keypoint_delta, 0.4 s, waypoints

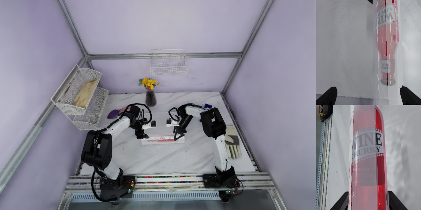R 113 854 420, -52 63 -57, -4 65 76, 51. L -81 798 437, 51 85 10, 3 10 -99, 86. Camera 888, -1 76 65, 100 1 0

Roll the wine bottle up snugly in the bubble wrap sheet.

R501497498501506507504494489 L500502497503496499504501491
